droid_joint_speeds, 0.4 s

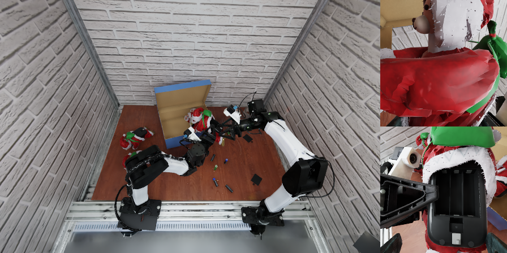R joints 14 97 90 -55 -52 -36, 343 -79 262, 8 83 -54, 92 -28 -28, 92. L joints -54 102 45 65 -37 -69, 350 -14 240, 95 -30 11, -18 -22 96, 68. Camera -135 83 886, 61 1 -79, 7 -100 4

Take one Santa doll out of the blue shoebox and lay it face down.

[0.10, 0.03, -0.10, 0.23, 0.05, 0.14, 0.01, -0.01, 0.00, -0.01, 0.00, 0.00, 0.01, 0.39]
